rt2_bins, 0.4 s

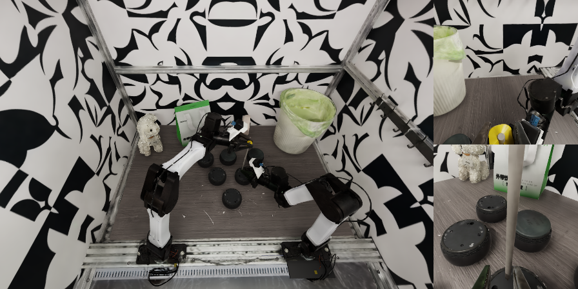R 344 -69 104, 63 74 -24, 76 -65 1, 21. L 358 -66 296, -12 -98 -15, -99 12 -1, 23. Camera -129 98 898, 63 -3 -78, -2 -100 2

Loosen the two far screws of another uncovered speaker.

0 123 126 122 121 142 89 196 128 120 129 127 129 109 255
